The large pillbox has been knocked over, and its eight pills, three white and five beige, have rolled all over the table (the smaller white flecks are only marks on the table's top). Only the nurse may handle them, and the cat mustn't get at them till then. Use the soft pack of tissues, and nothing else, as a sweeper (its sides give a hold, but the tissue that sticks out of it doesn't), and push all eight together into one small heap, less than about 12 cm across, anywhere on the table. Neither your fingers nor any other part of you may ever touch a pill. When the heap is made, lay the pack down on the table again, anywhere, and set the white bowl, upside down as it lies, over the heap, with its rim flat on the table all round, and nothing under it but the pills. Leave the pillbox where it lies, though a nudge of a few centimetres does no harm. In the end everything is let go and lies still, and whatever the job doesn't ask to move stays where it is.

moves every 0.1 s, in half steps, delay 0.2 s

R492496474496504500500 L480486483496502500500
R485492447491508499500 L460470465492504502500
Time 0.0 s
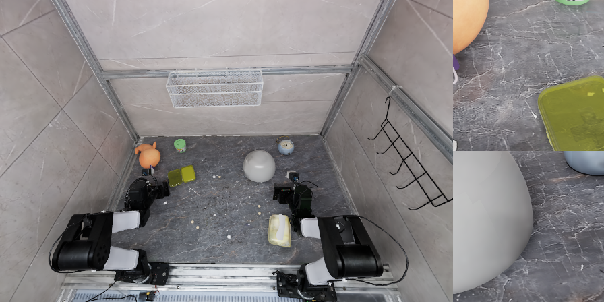C549 R556698371494539592600504504094 L411701378497546589600497505094

R481486426487512499500 L445456451489506503500
R486488445489512498500 L468466463491508504500
R492508442484516500500 L477480461485514503500
R495530430475518499500 L473486456478516501500
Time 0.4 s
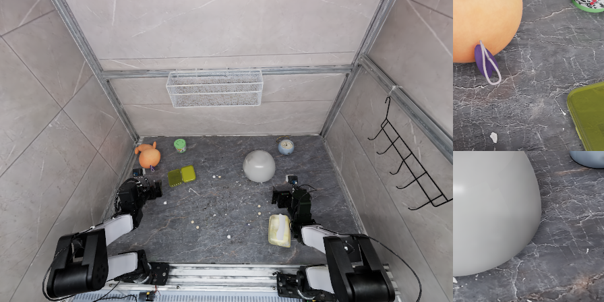C549 R553695364495540592600504503094 L403694374494546589600498508094

R489532412475518499500 L457470447480514502500
R498520436482516499500 L474468461487514502500
R502526434480520498500 L482470459486518501500
R503534428476522497500 L479478453481518501500
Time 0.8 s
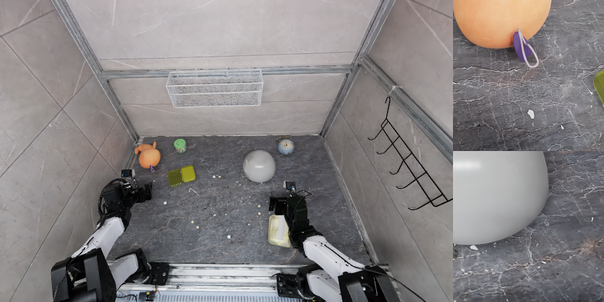C549 R549694355499545589600504499094 L394690367494551586600500507094

R493528413476520497500 L463464444481516501500
R506522434483520497500 L480466458490516501500
R512528433480522495500 L486466457488520500500
R510528427480524495500 L484470451487520499500
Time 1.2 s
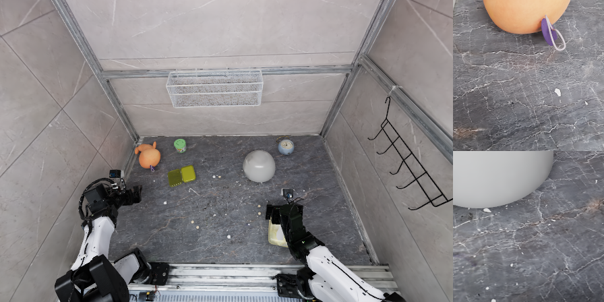C549 R545695345501550586600505496094 L386685361495557582600501506094

R500524421480522495500 L472460449486518501500
R509508438488524497500 L481466461490518501500
R517500452492526498500 L508488475492518498500
R519498460494526499500 L523502485494516494500
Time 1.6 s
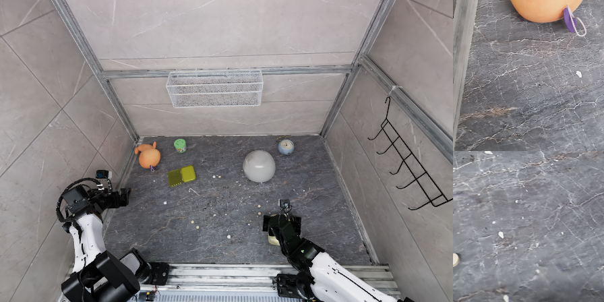C549 R542701334505559580600503492094 L379679355495561579600504503094

R512498463497522498500 L521500492497512494500
R511496469497520498500 L514494496500508496500
R511494477499516497500 L510492499502506497500
R513490482501516498500 L507488500504506498500
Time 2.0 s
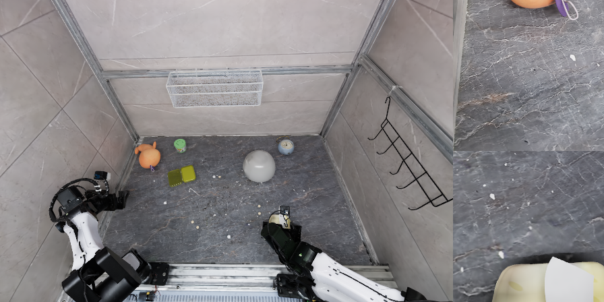C549 R542703327510564577599502485094 L380679352500564577600503498094

R509488484503514499500 L506488501
R505486487503512499500 L503490502
R505486487504510498500 L502496501
R506486490504510498500
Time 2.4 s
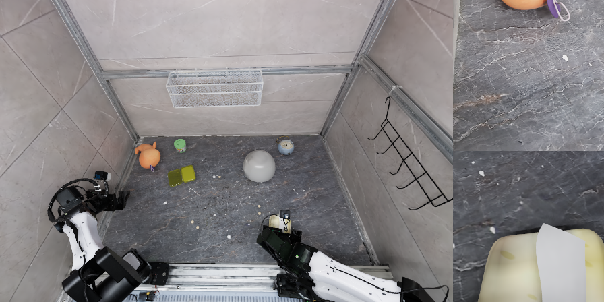C549 R542705324513566574598502481094 L381678352502564577600502495094

R508484495505508496500
R509482501506508497500
R507478504506506497500
R506478506506504497500
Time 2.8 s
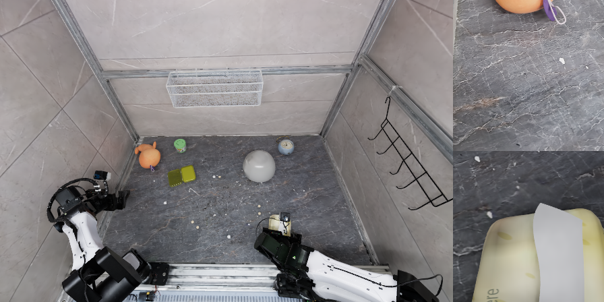C549 R542706321515567573598501479094 L381678352503563578600502495094

R503478506506504497500
R503478506506502497500
R504482505506502497500
R503490502
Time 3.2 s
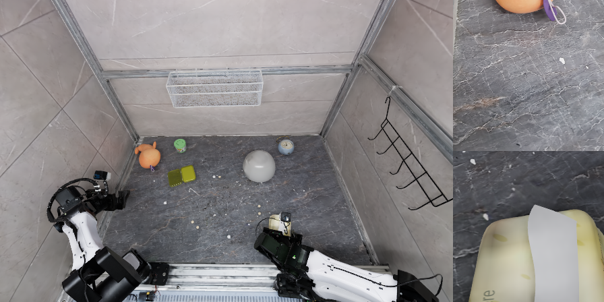C549 R543705322516566573597502478094 L381678352503563577600502495094

R503496499
hold
hold
hold
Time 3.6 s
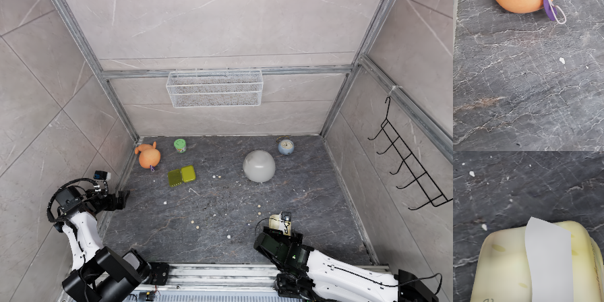C549 R543704322517565574597500477094 L381678352503563577600502495094

hold
R499516502
R499530502
R499540502
R504548498
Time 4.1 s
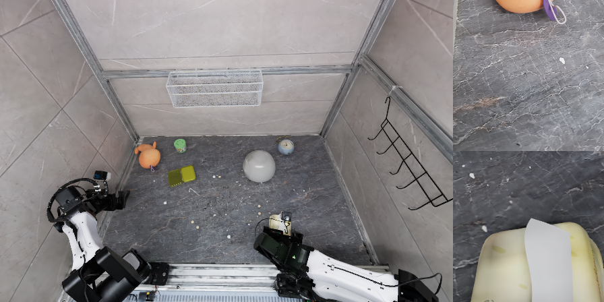C549 R543703322517564575597502477094 L381678352503563577600502495094

R504544498
R503538499
R504530498
R504528498
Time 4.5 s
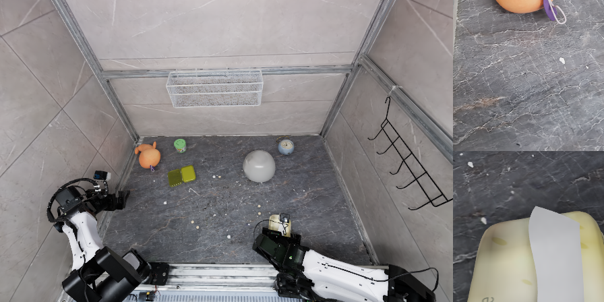C549 R543708323517564575597501477094 L381678352503563577600502495094

R506530497
R508534495
R509532493
R508524495
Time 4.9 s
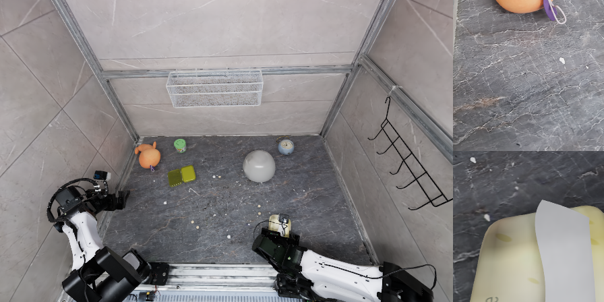C549 R542710323517564575597502477094 L381678352503563577600502495094

R508518495
R508518495
R510518494
R511518493
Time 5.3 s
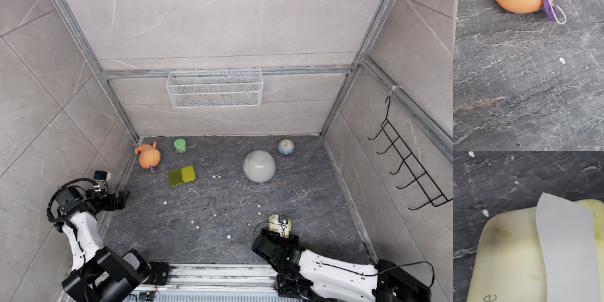C549 R542711323516564575597502477094 L381678352503563577600502495094

R510514494
R505508496
R501504498
hold
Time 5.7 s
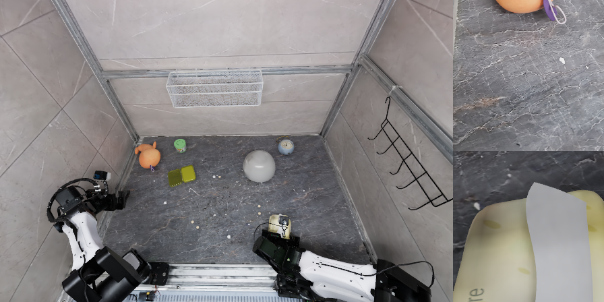C549 R543713322517564575597501477094 L381678352503563577600502495094

hold
hold
hold
R500502500497500501460
R501502498497500501460
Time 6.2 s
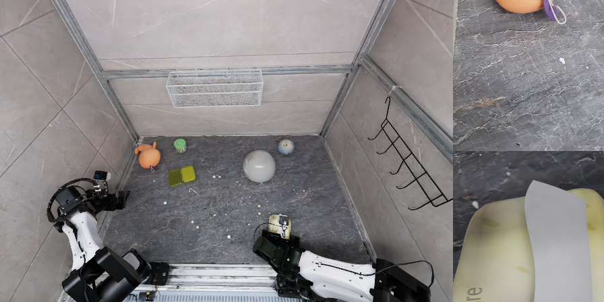C549 R543713322517564575597501477094 L381678352503563577600502495094

R500502500499500502460
R498502499499500502460
R499502497498500499460
R498502499498500499460
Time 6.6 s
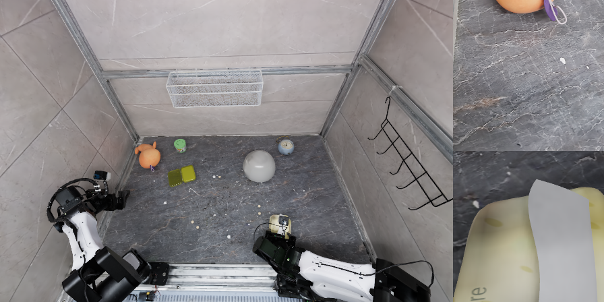C549 R543714322517564575597501477067 L381678352503563578600502495094

R500460500
R501418498
R498422499
R499442502
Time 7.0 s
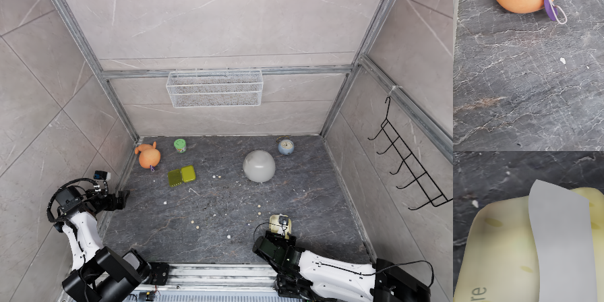C549 R543712322517565574597500477067 L381678352503563577600502495094

R508480498499500495490
R511492497498500492490
R502488501
R500486504
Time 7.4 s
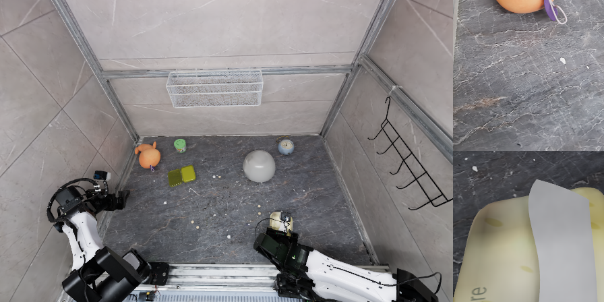C549 R543705322516566574597501477067 L381678352503563577600502495094

R497486505
R494484506
R496486507505500503490
R497490505
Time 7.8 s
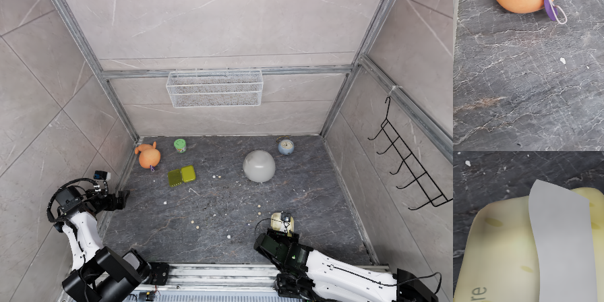C549 R543705321517566573597499478067 L381678352503563577600502495094

R500494504
R501496503
R501496503
R501498503
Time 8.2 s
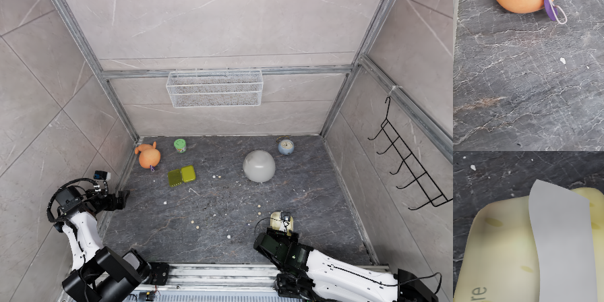C549 R543704322517566573598500478067 L381678352503563577600502495094

hold
hold
hold
hold
hold
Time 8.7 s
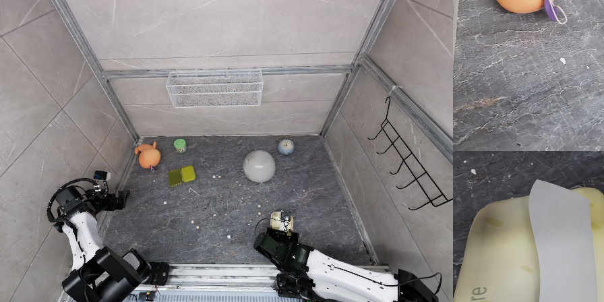C549 R543704322517565574597500478067 L381678352503563577600502495094

R493500528499516495490
R485498556496530491490
R484496555498528492490
R476514560500528496490
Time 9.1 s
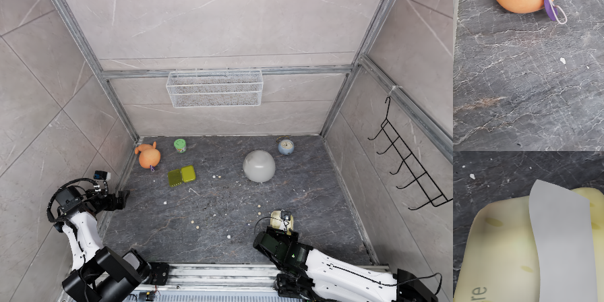C549 R543703324521565573597498474067 L381678352503563577600502495094

R480528558504530500490
R482536559502532497490
R483548537503528499490
R486550515506524506490
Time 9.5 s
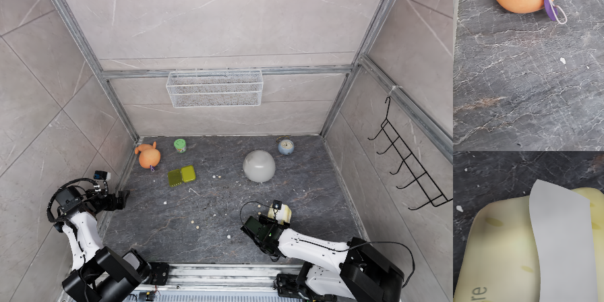C549 R541707334537565566591489460067 L381678352503563577600502495094

R483546509506520506490
R476542509504518505490
R453530517501516505490
R437530516494516506490
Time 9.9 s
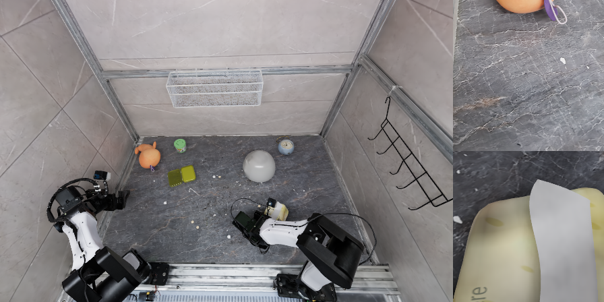C549 R540713339546563563585490448067 L381678352503563577600502495094

R428528516489516503490
R430528512486516501490
R457528498485514498490
R464526498483512497490
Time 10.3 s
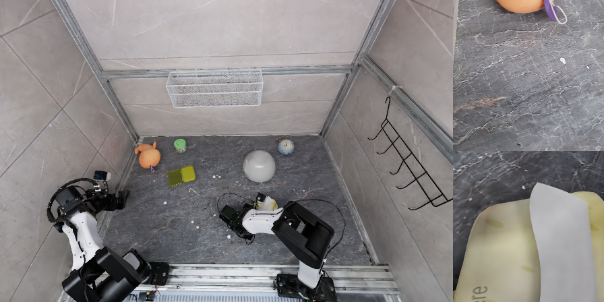C549 R528713348548560563581496442067 L381678352503563577600502495094

R463526499482510494490
R469526498481508493490
R461526503482506494490
R459526506481504493490
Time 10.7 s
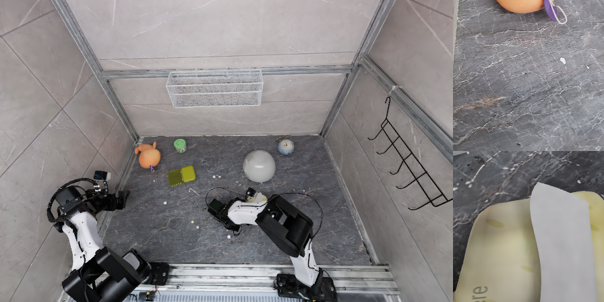C549 R519713354551561561578498437067 L381678352503563577600502495094

R469526501482502492490
R464528507482500492490
R463528508482500492490
R467528504482500492490
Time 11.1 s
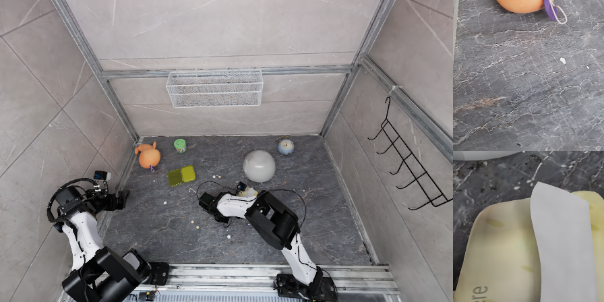C549 R511713360551562560577499436067 L381678352503563577600502495094

R463528508482500492490
R462528510481500489490
R469528505483500490490
R467528509483500490490
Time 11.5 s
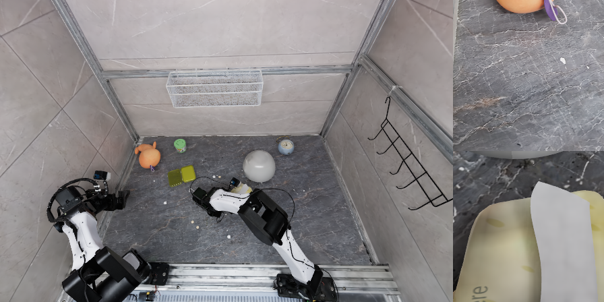C549 R502713367551562560576499436067 L381678352503563577600502495094

R464528509481500489490
R471528506483500490490
R477528500481500489490
R484528495479500488490
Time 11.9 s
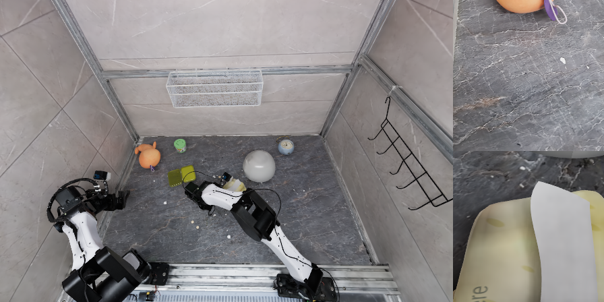C549 R493713374551562560576500435067 L381678352503563577600502495094

R482528499481500489490
R487528495481500489490
R508510479480500486490
R521492468480500486490
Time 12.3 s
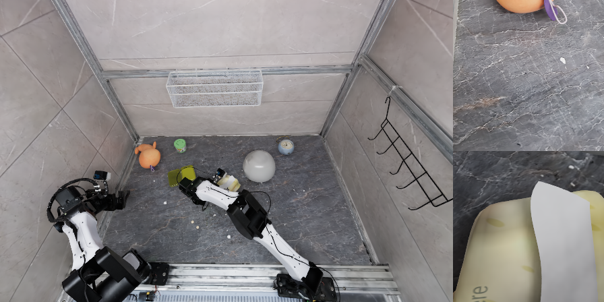C549 R487713378550562560576501435067 L381678352503563577600502495094

R543460451482500487490
R552426443484500491490
R544426449487500495490
R522438467491500499490
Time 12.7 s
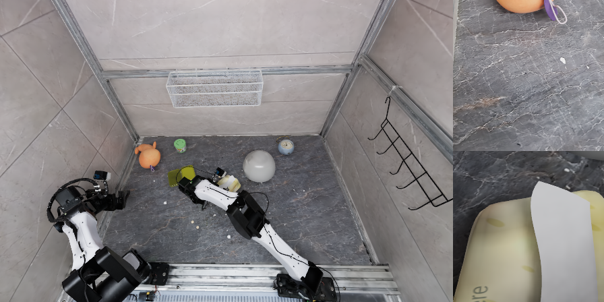C549 R489712377553562558576494436067 L381678352503563577600502495094

R511474477491500499490
R512504475487500495490
R512510475487500495490
R512510475487500495490
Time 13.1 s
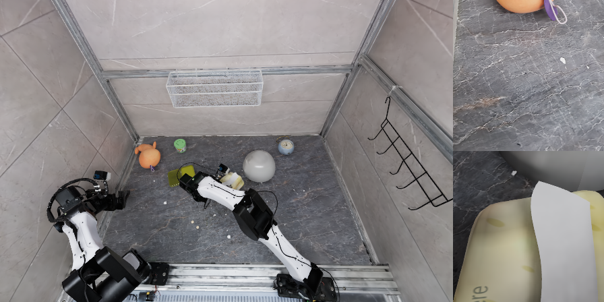C549 R492702375552562558576497435067 L381678352503563577600502495094

R510508478490500494490
R505502484492500498490
R501498491
R499496495
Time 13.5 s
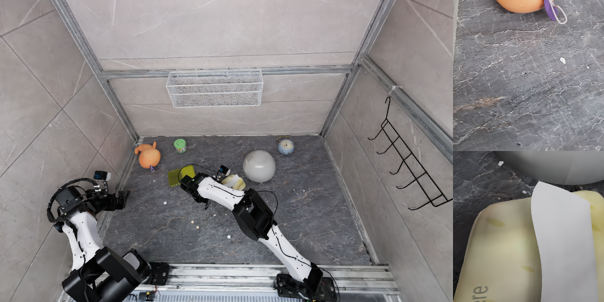C549 R494704373554564555576491436067 L381678352503563577600502495094

R498496496
R497494498
R497494501
R499494502
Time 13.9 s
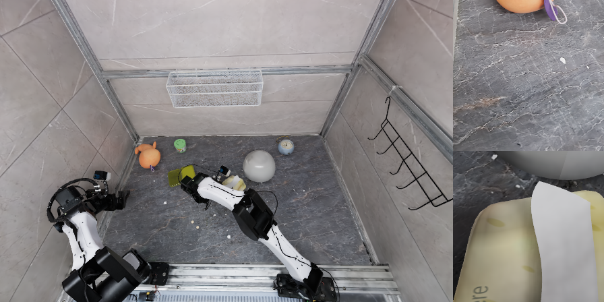C549 R494704371554564554576490436066 L381678352503563577600502495094

R499494502
R499496502
hold
hold
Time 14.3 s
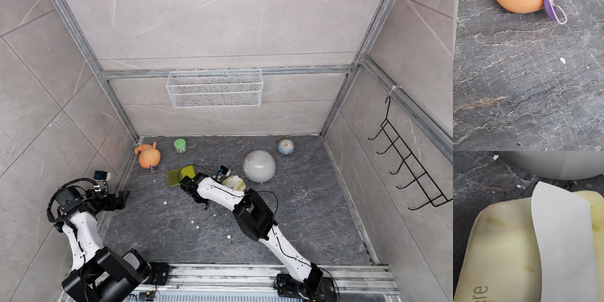C549 R493703371554565554576490436066 L381678352503563577600502495094

hold
R472500493502484501490
R445500484502470501490
R421498477503456502490
R404496478504448505490
R403494483506446506490
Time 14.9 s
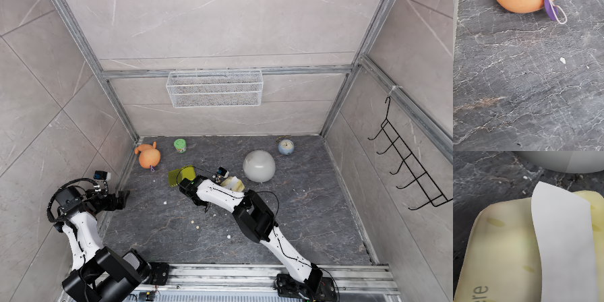C549 R490704369550565557581490442066 L381678352503563577600502495094

R404494490506446506490
R401496491505446508490
R397496490505444508490
R394496487504444509490
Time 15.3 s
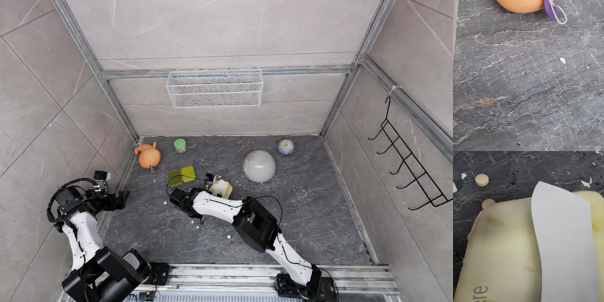C549 R476704363533565569593491465066 L381678352503563577600502495094

R391494485504444509490
R388492485503444511490
R386490484503442511490
R388490481503442511490
